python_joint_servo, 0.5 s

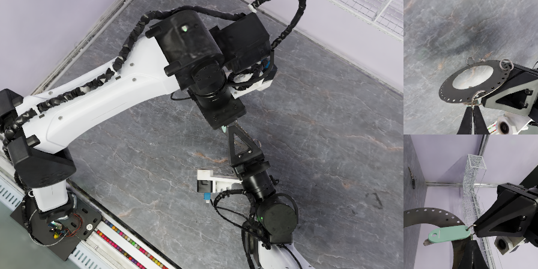R joints 39 120 45 90 -21 -89, 346 55 181, 47 85 24, -20 -17 97, 2. L joints -28 114 120 -84 11 -3, 355 86 207, 8 -26 -96, -45 -87 20, 2. Camera 169 7 769, 22 16 -96, 58 -81 0
right.servo_j([0.676, 2.089, 0.779, 1.571, -0.368, -1.557])
right.gripper.move(0.002)
left.servo_j([-0.488, 1.989, 2.101, -1.472, 0.193, -0.045])
left.gripper.move(0.002)

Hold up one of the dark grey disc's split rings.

right.servo_j([0.676, 2.096, 0.785, 1.495, -0.377, -1.557])
right.gripper.move(0.000)
left.servo_j([-0.505, 1.994, 2.159, -1.510, 0.198, -0.046])
left.gripper.move(0.000)
